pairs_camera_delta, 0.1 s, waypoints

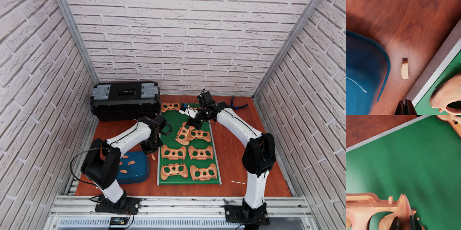R 89 45 914, -53 31 79, 41 -72 56, 12. L -111 195 869, -5 61 79, 89 -34 32, 0. Camera 900, 4 -60 -80

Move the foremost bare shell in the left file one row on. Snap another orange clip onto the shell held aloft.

R: position x=+1 y=+1 z=+0 rotation rx=-0.3 ry=+0.1 rz=+0.0 grip=-12 | L: position x=-1 y=+16 z=+25 rotation rx=+0.0 ry=-1.9 rz=-2.6
